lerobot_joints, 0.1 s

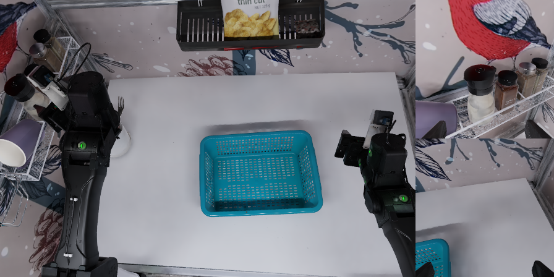R joints 7 71 66 -25 11 9, 392 -292 276, 85 -8 -52, -12 -99 -5, 85. L joints -1 93 113 -39 -64 -18, 389 440 471, 44 88 -15, 90 -45 0, 69. Camera -1 -2 1057, 44 12 -89, 6 -99 -10
{"right_j1.pos": 6.6, "right_j2.pos": 71.3, "right_j3.pos": 65.6, "right_j4.pos": -24.7, "right_j5.pos": 10.6, "right_j6.pos": 8.8, "right_grip.pos": 98, "left_j1.pos": -1.3, "left_j2.pos": 92.7, "left_j3.pos": 112.8, "left_j4.pos": -39.0, "left_j5.pos": -64.0, "left_j6.pos": -17.6, "left_grip.pos": 79}

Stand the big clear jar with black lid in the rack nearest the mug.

{"done": true}
